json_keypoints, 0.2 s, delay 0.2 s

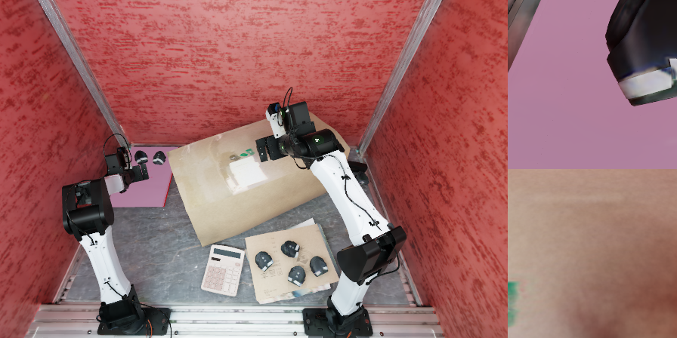R 426 -109 337, 68 31 -66, 41 -91 0, 90. L 556 476 29, 72 22 -66, 29 -96 0, 90. Camera -122 -45 878, 64 -1 -77, 0 -100 1
{"right": {"points": [344.2, -146.6, 417.0, 403.2, -59.2, 337.7, 448.6, -159.1, 337.3]}, "left": {"points": [469.9, 449.5, 108.6, 572.0, 423.0, 29.3, 540.3, 528.2, 29.4]}}

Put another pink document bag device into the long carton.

{"right": {"points": [344.1, -146.6, 416.9, 402.9, -58.8, 337.6, 448.6, -159.5, 337.2]}, "left": {"points": [471.0, 448.5, 104.8, 572.4, 420.5, 24.7, 541.3, 527.1, 25.0]}}
